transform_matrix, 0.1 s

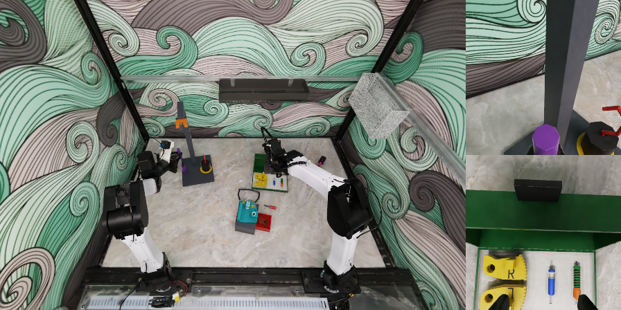R 437 -138 119, 54 -8 -84, -10 -99 4, 52. L 492 309 154, 86 -46 -24, -47 -88 1, 13. Camera -123 49 879, 64 1 -77, 0 -100 0
right matrix: 0.838 -0.096 0.537 0.437 -0.060 -0.995 -0.084 -0.138 0.542 0.038 -0.840 0.119; gripper: 0.052
left matrix: 0.213 -0.467 0.858 0.492 -0.101 -0.884 -0.456 0.309 0.972 0.010 -0.236 0.154; gripper: 0.013

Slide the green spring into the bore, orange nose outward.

right matrix: 0.787 -0.122 0.604 0.423 -0.098 -0.992 -0.073 -0.136 0.609 -0.001 -0.793 0.114; gripper: 0.053
left matrix: 0.216 -0.467 0.857 0.492 -0.100 -0.884 -0.457 0.309 0.971 0.013 -0.237 0.154; gripper: 0.000
